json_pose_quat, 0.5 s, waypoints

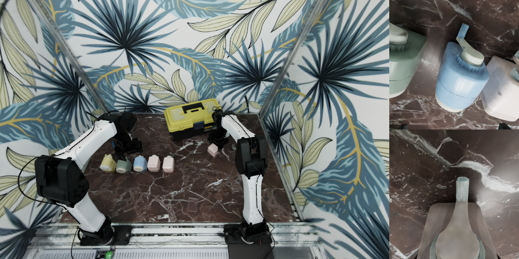R 414 -199 61, -8 10 -99, -71 -70 -2, 53. L 314 232 137, -10 -4 -99, 39 -92 0, 74. Camera -42 -63 801, 62 -2 -78, -1 -100 1
{"right": {"position": [0.414, -0.199, 0.061], "rotation": [0.031, -0.921, 0.384, 0.054], "gripper": 0.053}, "left": {"position": [0.314, 0.232, 0.137], "rotation": [0.010, 0.979, 0.197, -0.052], "gripper": 0.074}}

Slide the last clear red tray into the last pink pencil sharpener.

{"right": {"position": [0.413, -0.200, 0.055], "rotation": [0.028, -0.921, 0.385, 0.059], "gripper": 0.013}, "left": {"position": [0.319, 0.211, 0.173], "rotation": [-0.014, 0.979, 0.202, 0.020], "gripper": 0.075}}
